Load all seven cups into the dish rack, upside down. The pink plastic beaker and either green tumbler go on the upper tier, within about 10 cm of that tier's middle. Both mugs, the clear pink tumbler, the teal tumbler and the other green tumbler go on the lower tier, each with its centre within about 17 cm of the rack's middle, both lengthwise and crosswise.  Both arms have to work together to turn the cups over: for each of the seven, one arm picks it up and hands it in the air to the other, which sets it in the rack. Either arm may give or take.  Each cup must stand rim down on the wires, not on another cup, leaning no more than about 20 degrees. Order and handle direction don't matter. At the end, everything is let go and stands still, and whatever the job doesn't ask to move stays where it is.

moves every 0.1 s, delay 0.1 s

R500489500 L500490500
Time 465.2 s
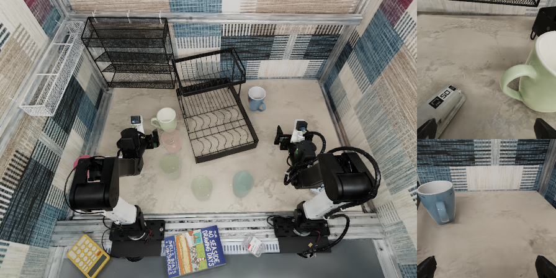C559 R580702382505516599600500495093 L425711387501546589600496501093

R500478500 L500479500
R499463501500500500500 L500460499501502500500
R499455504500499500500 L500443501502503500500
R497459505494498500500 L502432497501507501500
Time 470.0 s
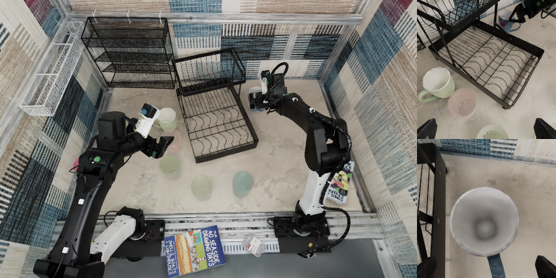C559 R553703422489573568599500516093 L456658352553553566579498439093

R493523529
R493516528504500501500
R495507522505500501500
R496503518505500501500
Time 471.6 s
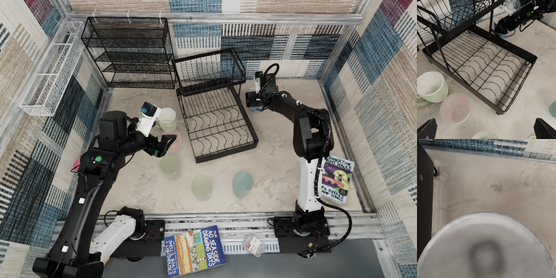C559 R550712431488574566599501516080 L459657352558550565578491438093

R511425495508501517490 L508505500495502480500
R510427497510502514490 L506502500497501485500
R509420494512502518490 L507500498497502483500
R505434493511501515490 L506499498498503486500
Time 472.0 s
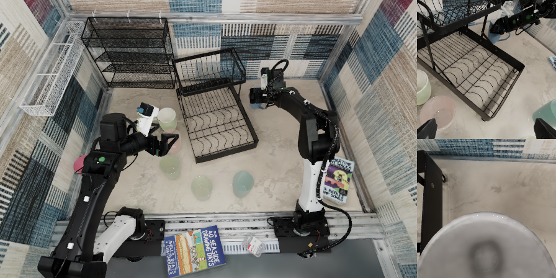C559 R553704430481573566598512515080 L461659353565544562575475439093

R501440482509501519490 L506501498496503483500
R499442474508501522490 L507502498495503481500
R498447477508501520490 L507502497496503484500
R494440476511501520490 L507501497496503484500
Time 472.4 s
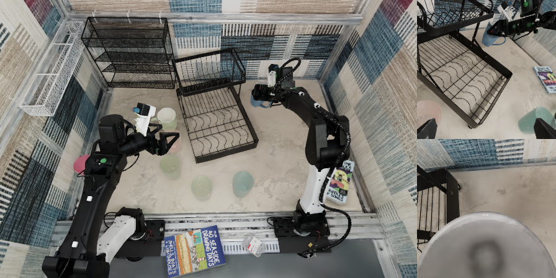C559 R553696423470569566595529512080 L463660353573535559568459440093

R492436475514502520490 L507498497496503483500
R490437471513502521490 L506500497496503483500
R487437469514503521490 L506500497495503483500
R483438470515503521490 L506499497495502483500
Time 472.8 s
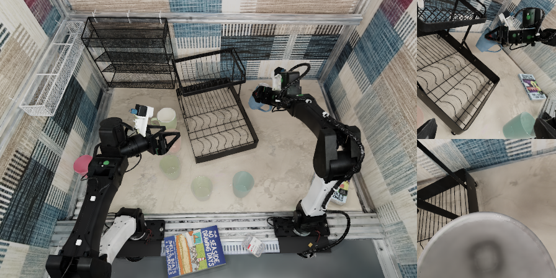C559 R551688414463562570589544509080 L464659353579526556560446441093

R479441466515503521490 L507498496495502483500
R481448476513501517490 L505499497497502487500
R480449476514502518490 L505499497497502487500
R479450476515503518490 L506499497496502486500
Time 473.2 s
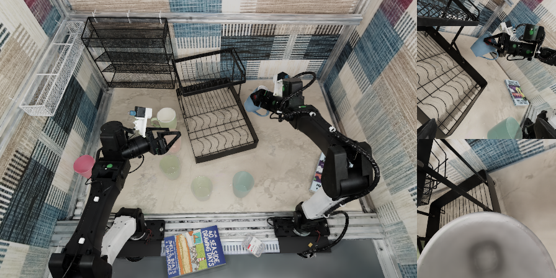C559 R546682405458554573583555507080 L466659352582519554552437442093

R477452467515505520490 L507501497494502485500
R483454477514504516490 L505500497496501488500
R484451480516506517490 L506498496496501487500
R484450480517507519490 L508499495495501486500
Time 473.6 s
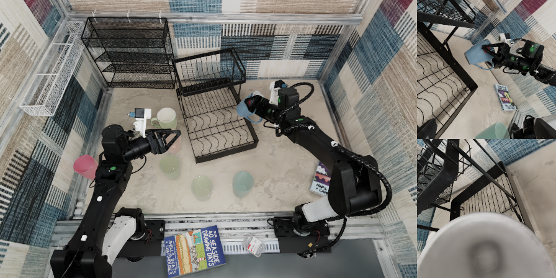C559 R538679395453546575575565507080 L467659353584511553544428446093

R481454474516508520490 L509501495494502485500
R477453470517508522490 L510500495493501484500
R478449473519510524490 L511499496492500482500
R486450480518510523490 L509499497493499484500
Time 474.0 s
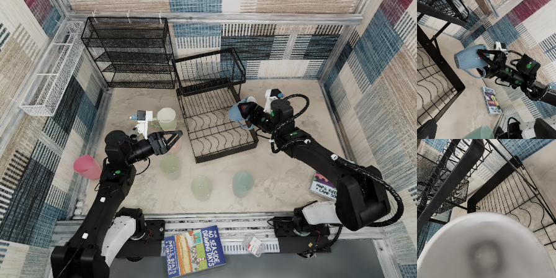C559 R529677386450537578567574507080 L470660351586503550532419450093

R488449480519512526490 L509499499491498483500
R488447480520514529490 L510498501489497481500
R486447476521514532490 L514499502487496479500
R487445475522514534490 L515499503485495478500
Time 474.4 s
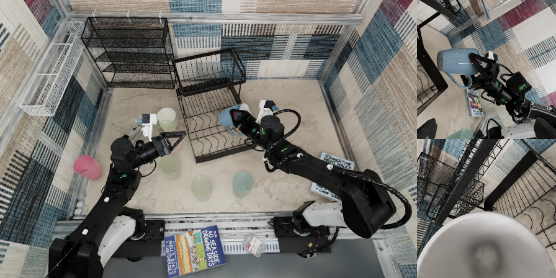C559 R518675376450522584554584510080 L476660349587494548515410460093

R493440477522516536490 L515495506485492477500
R496441479521517536490 L514493509485491478500
R504447485517514530490 L507494510489491483500
R510449486514512526490 L504495513491491487500
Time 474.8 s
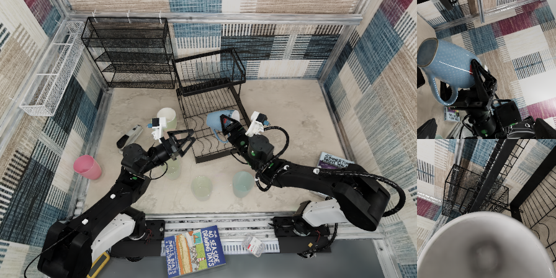C559 R510670369453502588538591518080 L483659349585486550501404473093

R514452487511511521490 L503496513493491490500
R511456485510509518490 L506496512494493492500
R508462484508506515490 L505494511496494493500
R508465488507505513490 L503490510498494493500
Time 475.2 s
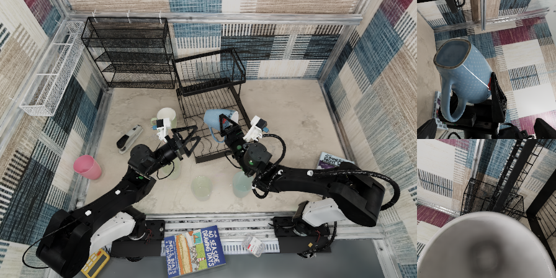C559 R508663365460491591528594521080 L486659351582485556495402481093

R509467490507505511490 L502489508499495494500
R508468491507504511490 L502490506500496494500
R507467491507504511490 L502490506500496495500
R506467491507503510490 L502492506500496495500
